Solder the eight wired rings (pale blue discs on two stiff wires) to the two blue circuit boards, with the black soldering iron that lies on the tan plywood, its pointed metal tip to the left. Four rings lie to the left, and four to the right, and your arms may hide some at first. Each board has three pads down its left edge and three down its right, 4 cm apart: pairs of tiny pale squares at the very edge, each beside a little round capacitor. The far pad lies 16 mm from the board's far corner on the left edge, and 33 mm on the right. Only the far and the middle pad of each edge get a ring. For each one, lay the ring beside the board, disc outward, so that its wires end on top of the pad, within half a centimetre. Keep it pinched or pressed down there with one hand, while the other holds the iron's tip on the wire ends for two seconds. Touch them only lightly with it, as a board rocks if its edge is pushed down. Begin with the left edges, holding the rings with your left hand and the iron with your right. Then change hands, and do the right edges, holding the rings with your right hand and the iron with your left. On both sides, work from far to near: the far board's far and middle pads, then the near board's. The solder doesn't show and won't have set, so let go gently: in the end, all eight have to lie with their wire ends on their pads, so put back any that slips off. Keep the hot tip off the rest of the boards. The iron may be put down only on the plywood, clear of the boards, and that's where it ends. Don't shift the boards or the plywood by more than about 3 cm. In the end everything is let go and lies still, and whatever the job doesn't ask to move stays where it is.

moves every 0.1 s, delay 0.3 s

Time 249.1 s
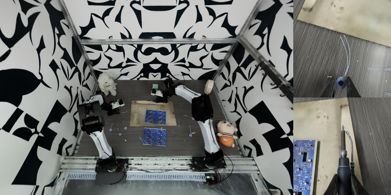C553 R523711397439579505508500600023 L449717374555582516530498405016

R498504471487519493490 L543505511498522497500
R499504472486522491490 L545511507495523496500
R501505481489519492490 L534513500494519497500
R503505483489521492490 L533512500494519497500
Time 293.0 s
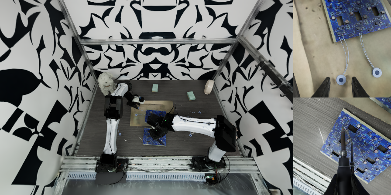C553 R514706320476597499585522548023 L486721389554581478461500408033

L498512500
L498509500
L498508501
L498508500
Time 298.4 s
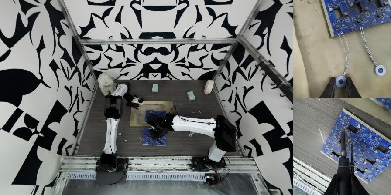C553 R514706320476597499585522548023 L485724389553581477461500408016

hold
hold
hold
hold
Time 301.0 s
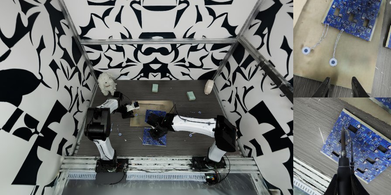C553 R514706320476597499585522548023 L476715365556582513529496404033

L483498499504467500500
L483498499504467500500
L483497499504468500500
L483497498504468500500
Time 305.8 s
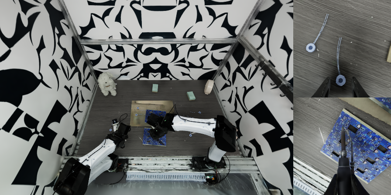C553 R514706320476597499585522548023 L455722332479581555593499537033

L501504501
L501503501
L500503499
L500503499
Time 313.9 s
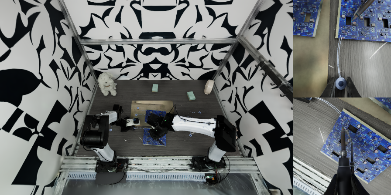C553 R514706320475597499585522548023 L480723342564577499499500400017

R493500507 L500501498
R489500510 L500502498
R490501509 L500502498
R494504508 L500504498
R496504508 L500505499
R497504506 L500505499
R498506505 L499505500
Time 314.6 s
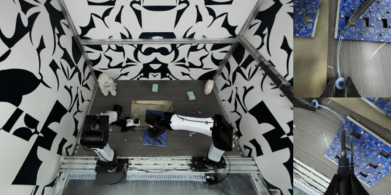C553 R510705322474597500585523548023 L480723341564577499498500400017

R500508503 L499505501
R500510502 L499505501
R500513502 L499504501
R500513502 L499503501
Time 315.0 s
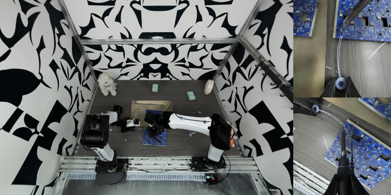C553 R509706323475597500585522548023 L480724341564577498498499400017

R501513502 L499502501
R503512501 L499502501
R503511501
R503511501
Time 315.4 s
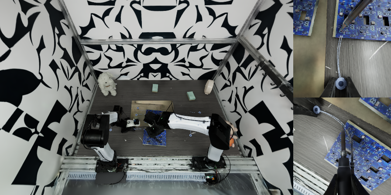C553 R509707323474597500585523548023 L480725341564577498498499400017

R503510501
R503510501
R503509500
R502505500
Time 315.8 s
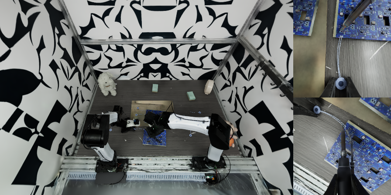C553 R509707324474597500585523548023 L480725341564577499498500400017

R501502500
hold
hold
hold
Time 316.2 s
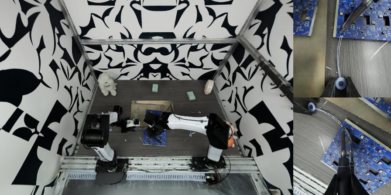C553 R510709324476597500585521548023 L480725341564577499498500400017

hold
R500500499
R500501498
R499503497
R498505496
R498504497
R498504497
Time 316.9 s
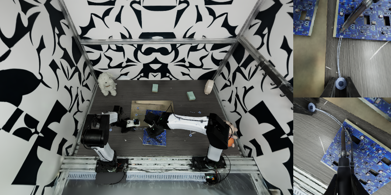C553 R510710324476597500585521548023 L480725341564577499498500400017

R498503498
R498502498
R498501499
R498501498
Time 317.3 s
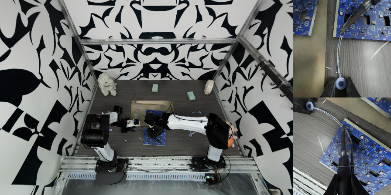C553 R510711324476597500585522548023 L480725341564577499498500400017

R498501498
R499501498
R499500498
hold
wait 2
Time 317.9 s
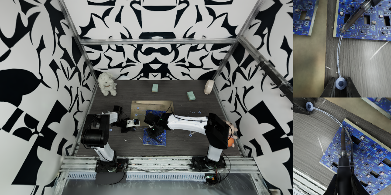C553 R510711324475597500585522547023 L480725341564577499498500400017

hold
hold
hold
R499500499
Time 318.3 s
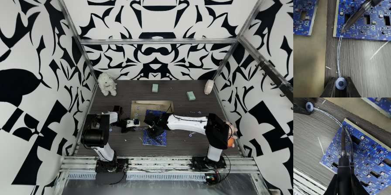C553 R509711324476597500585521547023 L480725341564577499498500400017

R499501498
R499501498
R499500498
R499500499
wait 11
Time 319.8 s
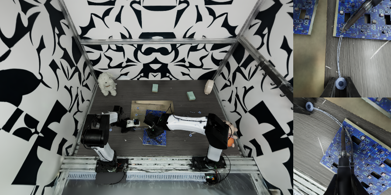C553 R509711323476597500586521547023 L480725341563577499498500400017

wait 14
R500496499
R500491499
R500481499
R500472500
R501475506504502500490
R502482509506502500490
R505489509506502500490
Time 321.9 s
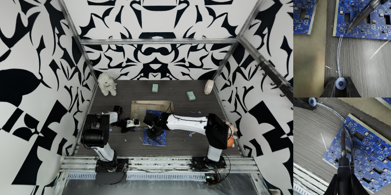C553 R509709321476597496585523548023 L480725341563577499498500400017

R504490510506503500490
R502489512507503501490
R501489512507503501490
R501489512507503502490 L501499500500500499514
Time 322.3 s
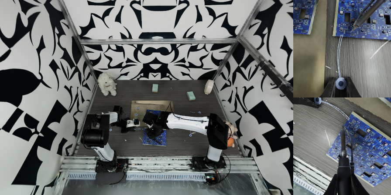C553 R509707320477597494585523548023 L480725341563577499498500400017

R500490510506502502490 L501499500500500499513
R500493508504502501490 L501500500500500499508
R500498506503502501490
R499501504
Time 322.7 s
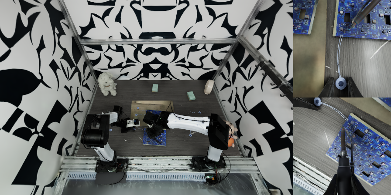C553 R509705321476597497585522548023 L480725341563577499498500400029

R499501502
R500500498
R502500495
R506498487 L500498499
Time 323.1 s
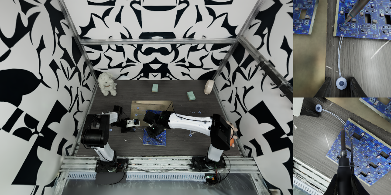C553 R509704322476597500585521548023 L480725341563577499498500400029

R510497479499499499490 L500496499
R513498472 L500488499
R515500470 L500480499
R515506474498500497490 L499473500500498500500
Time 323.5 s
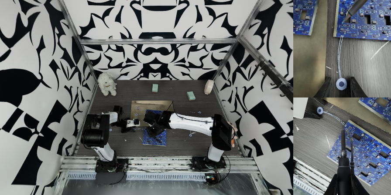C553 R509702322474597501585522547023 L480725341564577499498500400029

R513510479498500497490 L497466503502497500500
R509514486498500497490 L492471502501491501500
R505516490 L486479501500486501500
R502515492 L479488500499479501505
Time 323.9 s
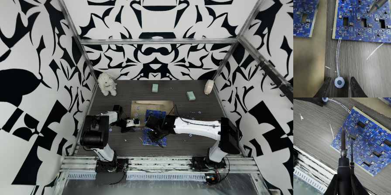C553 R512700314473596501584523549023 L480722341564577498498499400029

R500515492 L474495498498475501505
R501514493 L472498499498472502500
R502513494 L472498504499471503500
R502511496 L471498507500471504500
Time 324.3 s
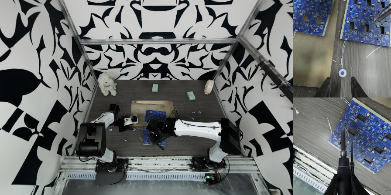C553 R513703312474597500585523548023 L477716341564576508512500401031

R503511496 L469498508500470504500
R503511495 L467499508500469504500
R504511495499500497490 L467499507501469504500
R504510496499500497490 L466499507501469505500
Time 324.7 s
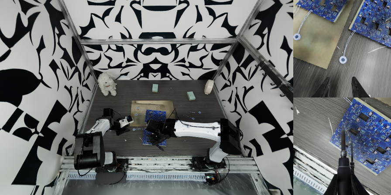C553 R512703311473596500585523548023 L470716339560577522538496408033

R503507498 L466499507500469505500
R501505499 L465499508500469505500
R501505500 L464499508500469504500
R501504500 L463499507500468504500
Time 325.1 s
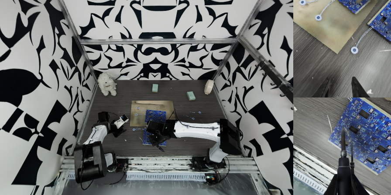C553 R513705310474597500585523548023 L462716338551578537563495422033

R501502500 L463498507501468505500
L463498507501468505500
L462498507501468505500
L461498507501467505500
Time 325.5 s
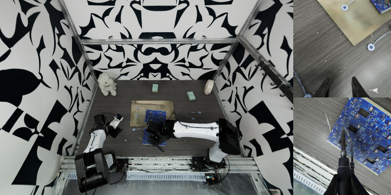C553 R513706310476597500585522548023 L454716339538579547582494443033

L460499506501467505500
L468498506502475505500
L470499506502477505500
L472500506503479506500
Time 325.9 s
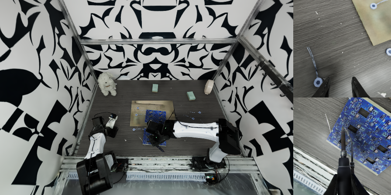C553 R513706310476597499585522548023 L447717338524581554595494468033

L474499506503481506500
L476500506503484506500
L478499508504487506500
L481499507504490506500
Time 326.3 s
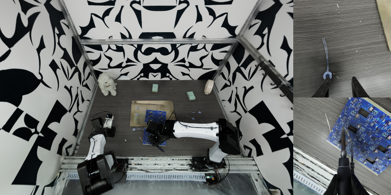C553 R513706310476597499585522548023 L442719338513582555599493487033

L484501506503492505500
L485502506503494505500
L486500506504495506500
L487500506504495506500
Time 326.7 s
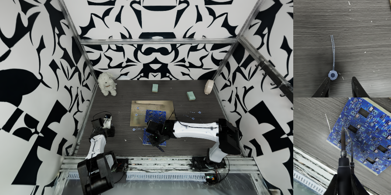C553 R513706310476597499585522548023 L440720338508583556600494495033

L487499507504496506500
L487498507504496506500
L488498507504496506500
L488497506504496506500
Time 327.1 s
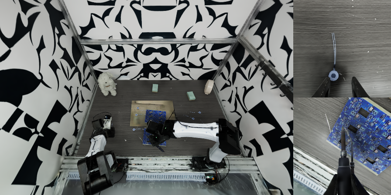C553 R513706310476597499585522548023 L439723338507583556600494497033

L488496506503496506500
L488495506503496505500
L488495506503496505500
L488495506503496505500
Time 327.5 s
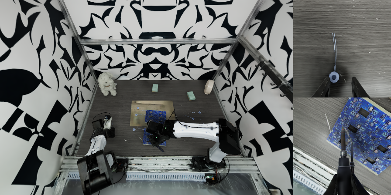C553 R513706310476597499585522548023 L439723338507582556600494497033

L490495505503497505500
L492496504502498503500
L495497502502498502500
L497498501
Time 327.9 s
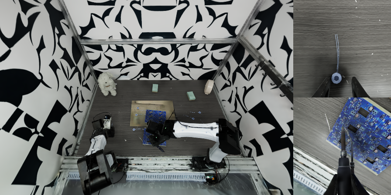C553 R513706310476597499585522548023 L438723339504582557600496498033

L500498501
hold
hold
L502501499
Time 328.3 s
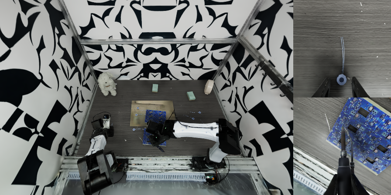C553 R513706310476597499585522548023 L436722340501581559600499500033

L502501499
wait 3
L501502499
L501503499
L501506500
L501508501
L501510501
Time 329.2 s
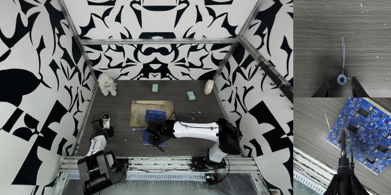C553 R513706310476597499585522548023 L436722340501581559600499501033

L501510501
L501506502
L500502503
L501502501
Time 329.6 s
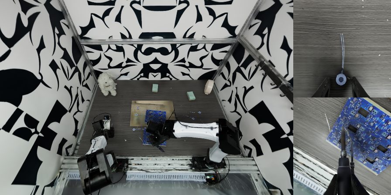C553 R513706310476597499585522548023 L436725339501581558600498501033

L501503500
L500503500
L500502500
L500502500499500500495
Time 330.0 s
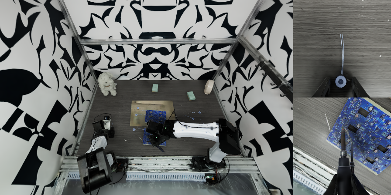C553 R513706310476597499585522548023 L436726340501580559600499501033

L501502499498500500495
L501502498498501500494
L501502498498500499494
L500502497498500499494
